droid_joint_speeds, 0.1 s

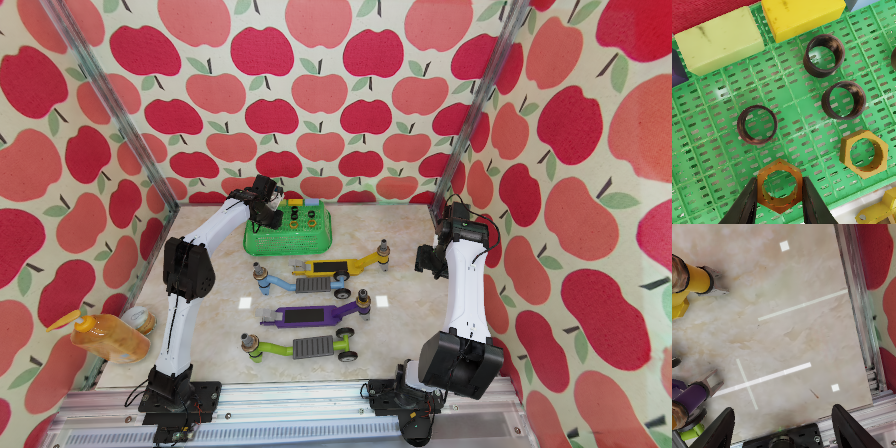R joints -17 79 86 -82 0 -1, 257 -379 222, 23 -7 -97, -28 -96 0, 65. L joints -21 134 125 -54 0 -1, 528 104 113, 44 -17 -89, -35 -94 0, 30. Camera -142 -90 879, 66 -3 -75, -2 -100 2

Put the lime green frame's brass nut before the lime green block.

[0.00, 0.00, 0.00, 0.00, 0.00, 0.00, 0.26, 0.01, 0.01, 0.05, -0.01, -0.03, 0.00, 0.79]
